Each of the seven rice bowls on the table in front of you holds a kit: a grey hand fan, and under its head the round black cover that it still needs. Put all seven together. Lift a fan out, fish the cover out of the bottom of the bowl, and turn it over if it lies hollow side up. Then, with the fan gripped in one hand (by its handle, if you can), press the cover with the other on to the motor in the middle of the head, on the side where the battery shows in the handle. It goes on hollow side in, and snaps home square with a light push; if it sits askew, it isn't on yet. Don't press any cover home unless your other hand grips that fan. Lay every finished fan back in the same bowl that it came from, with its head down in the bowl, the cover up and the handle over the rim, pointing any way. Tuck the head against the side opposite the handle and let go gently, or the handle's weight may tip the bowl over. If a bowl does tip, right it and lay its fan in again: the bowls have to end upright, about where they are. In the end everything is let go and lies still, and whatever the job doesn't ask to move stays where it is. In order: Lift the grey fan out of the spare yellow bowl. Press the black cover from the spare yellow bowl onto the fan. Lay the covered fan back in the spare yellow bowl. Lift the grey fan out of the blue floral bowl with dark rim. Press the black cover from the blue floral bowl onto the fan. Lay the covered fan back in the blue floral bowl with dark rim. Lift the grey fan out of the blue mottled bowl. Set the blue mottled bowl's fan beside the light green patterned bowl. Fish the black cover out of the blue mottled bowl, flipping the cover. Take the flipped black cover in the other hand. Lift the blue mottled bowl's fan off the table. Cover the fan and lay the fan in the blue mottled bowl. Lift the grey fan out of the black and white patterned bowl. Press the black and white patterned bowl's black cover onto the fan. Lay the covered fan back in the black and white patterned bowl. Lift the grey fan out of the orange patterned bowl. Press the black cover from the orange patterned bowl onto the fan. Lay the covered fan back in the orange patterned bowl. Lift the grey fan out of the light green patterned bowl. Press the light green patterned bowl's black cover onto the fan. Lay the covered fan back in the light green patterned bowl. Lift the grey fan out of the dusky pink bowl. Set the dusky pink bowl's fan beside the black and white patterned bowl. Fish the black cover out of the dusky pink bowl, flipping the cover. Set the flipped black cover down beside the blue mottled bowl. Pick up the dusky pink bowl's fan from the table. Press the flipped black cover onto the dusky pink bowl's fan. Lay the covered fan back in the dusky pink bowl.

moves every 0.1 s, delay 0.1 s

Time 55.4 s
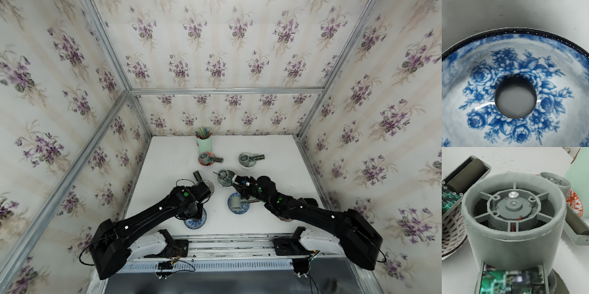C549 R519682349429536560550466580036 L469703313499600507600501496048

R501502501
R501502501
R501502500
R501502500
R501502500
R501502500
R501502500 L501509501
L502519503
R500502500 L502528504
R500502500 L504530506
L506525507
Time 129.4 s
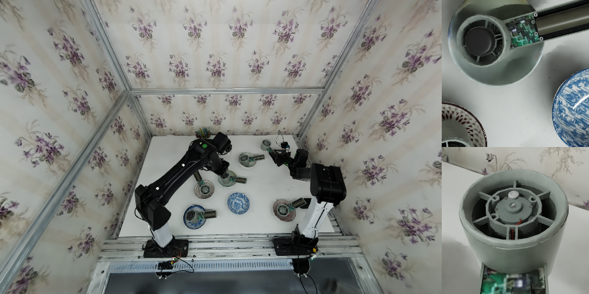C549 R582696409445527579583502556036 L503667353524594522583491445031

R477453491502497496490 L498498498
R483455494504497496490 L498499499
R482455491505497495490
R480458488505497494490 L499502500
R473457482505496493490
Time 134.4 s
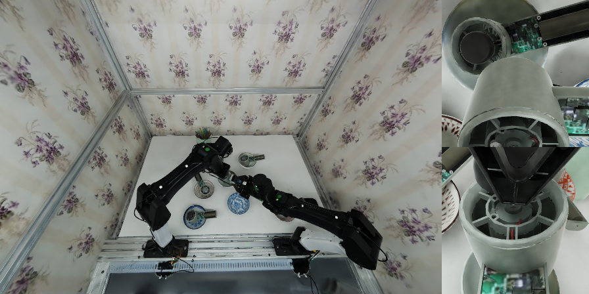C549 R519682350437545563548459577036 L504674355524594522583492445031

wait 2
L501502502
L502503503502500499490
L503505504503499499490
L503506503504499499490
L502503503504499499490
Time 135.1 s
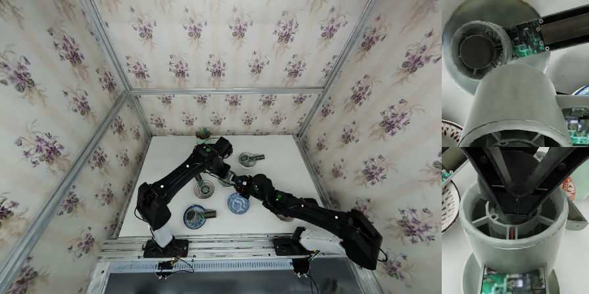C549 R519682350437545563548459577036 L505675355524594523583492445031

L502499502503500499490
L500497502
L500497501
L500497502
L501498502
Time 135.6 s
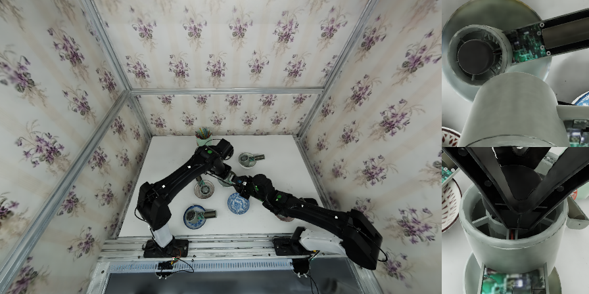C549 R519682350437545563548459578036 L506677356524594525583493445031

L501501502
L502503502
L503508504
L504512505
R499497500 L505516506
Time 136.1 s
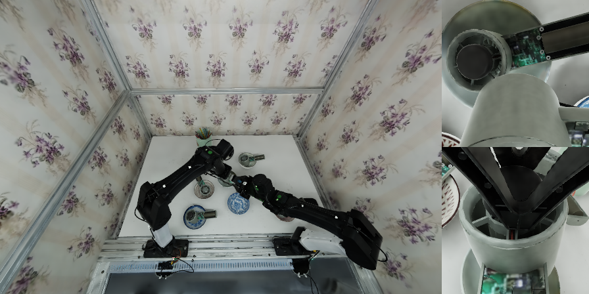C549 R520683350438546563548459577036 L506678356525594525583493445031

R498496500 L506519507
R497494500 L505519507
R496493500 L504519507
R495491500502499503490 L503516506
R494490500502498504490 L502514506
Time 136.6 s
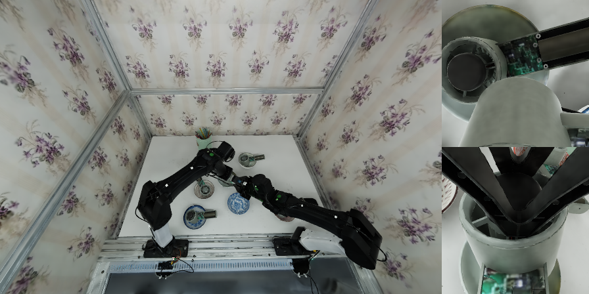C549 R522685350440549563549459577036 L508682357526593526583492444031

R494489500502498504490 L501512506
R494489499502498504490 L501512505
R494489499502498504490 L499507504
R494489499502498504490 L498503502
R494489500502498504490 L496497500
R494489500502498504490 L494492498
R494490500502498504490 L494489497
R495490500502499503490 L494488497
R496492500502499502490 L495490498
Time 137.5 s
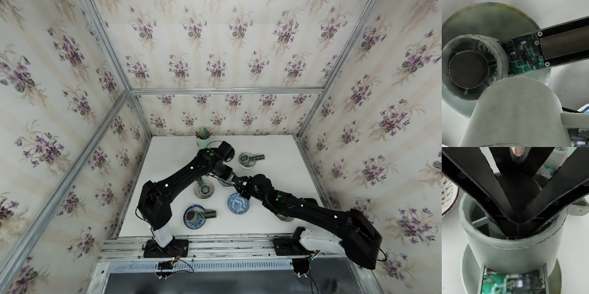C549 R521684350439548563548460578036 L507681357525593526583493444031

R498494500 L496491498
R498494500 L497492498
R499495500 L497493498
R499495501 L497493498
R499495501 L498493499
